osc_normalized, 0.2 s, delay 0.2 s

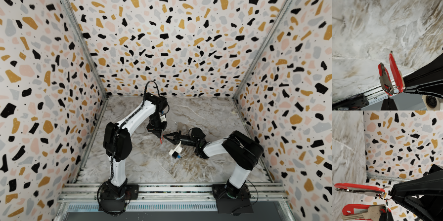R 259 57 158, 22 97 -5, -10 8 99, 2. L 253 92 174, -26 -19 -95, -26 -93 25, 2. Camera -144 77 874, 64 -3 -76, -1 -100 3

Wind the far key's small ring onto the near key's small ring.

[0.000, 0.000, 0.000, 0.000, 0.000, 0.000, 1.00, 0.000, 0.007, 0.006, 0.006, -0.004, -0.006, 1.00]
